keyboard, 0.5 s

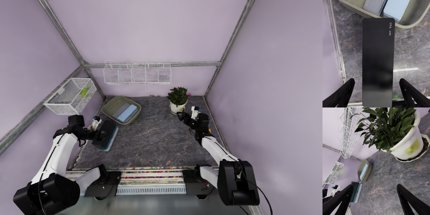R 147 603 417, -56 27 78, 59 80 15, 89. L -439 648 287, 2 92 38, 99 3 -12, 88. Camera 794, 0 77 63, 100 0 0

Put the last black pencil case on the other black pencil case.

L> d26 r83 s5 i9 j4
